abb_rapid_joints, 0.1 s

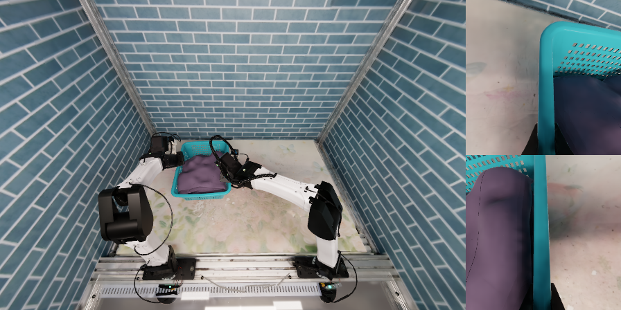R joints 52 116 99 -39 20 50, 362 72 156, 59 21 -78, 2 -97 -25, 13. L joints 7 100 74 -27 14 -7, 457 319 146, 61 -17 -77, 7 -96 26, 13. Camera -56 60 799, 64 -1 -77, -1 -100 1
T_ROB_R: MoveAbsJ [52.3,116.3,99.1,-38.9,19.7,50.0], vmax, fine, tool0;
T_ROB_R: g_MoveTo 13.5;
T_ROB_L: MoveAbsJ [7.0,99.7,73.8,-26.6,13.8,-7.1], vmax, fine, tool0;
T_ROB_L: g_MoveTo 13.3;

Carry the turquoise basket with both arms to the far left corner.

T_ROB_R: MoveAbsJ [53.8,125.0,110.5,-39.2,21.5,49.9], vmax, fine, tool0;
T_ROB_R: g_MoveTo 0.0;
T_ROB_L: MoveAbsJ [12.8,102.3,76.5,-23.6,18.7,-2.9], vmax, fine, tool0;
T_ROB_L: g_MoveTo 0.0;
